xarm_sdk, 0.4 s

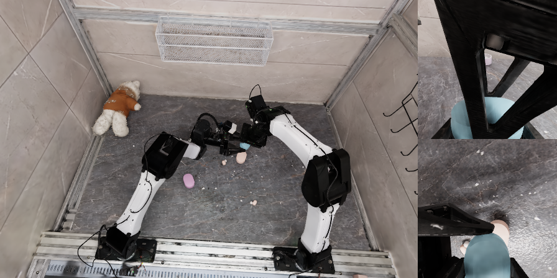R 412 -110 114, 22 17 -96, -18 -96 -21, 41. L 414 -98 91, -15 -99 2, -99 15 8, 59. Camera -84 40 869, 55 1 -83, 5 -100 3
right.set_servo_cartesian([412.0, -110.4, 114.0, -167.6, -10.3, -12.6])
right.set_gripper_position(371)
left.set_servo_cartesian([414.0, -97.8, 91.0, 73.2, -85.3, 8.1])
left.set_gripper_position(537)

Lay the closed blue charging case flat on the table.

right.set_servo_cartesian([412.5, -111.5, 114.3, -167.2, -10.3, -12.9])
right.set_gripper_position(323)
left.set_servo_cartesian([414.2, -94.2, 90.8, 72.6, -85.2, 8.7])
left.set_gripper_position(725)
